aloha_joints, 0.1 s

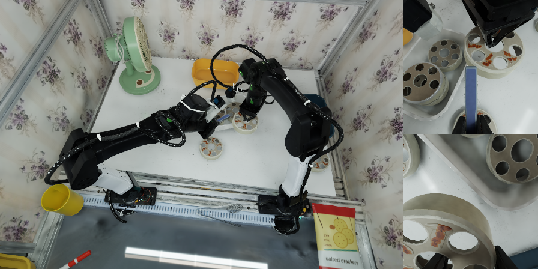R joints 24 111 104 -85 1 -36, 320 -153 156, -1 -1 -100, 88 -48 0, 42. L joints -53 79 58 -18 2 0, 250 -17 196, 48 -62 -63, -79 -61 0, 10. Camera -196 8 894, 49 3 -87, 7 -100 0
[-0.920, 1.370, 1.016, -0.315, 0.028, 0.000, 0.11, 0.418, 1.942, 1.811, -1.478, 0.018, -0.633, 0.48]

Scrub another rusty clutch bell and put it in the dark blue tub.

[-0.915, 1.479, 1.102, -0.308, 0.027, 0.002, 0.00, 0.419, 1.950, 1.803, -1.464, 0.018, -0.639, 0.00]
